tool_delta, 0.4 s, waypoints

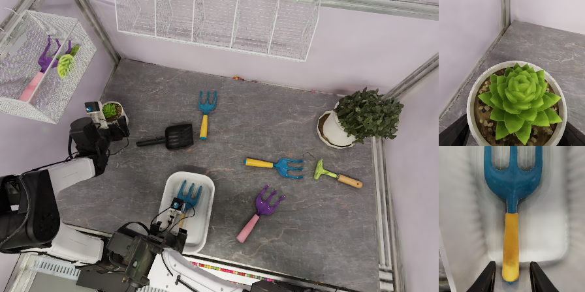R -140 715 -10, 5 96 29, 96 3 -28, 38. L -400 712 368, -13 51 85, 99 0 15, 90. Camera 781, 0 94 35, 100 0 0

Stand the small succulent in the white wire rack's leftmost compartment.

R534545425523502497501 L498501500500499500501
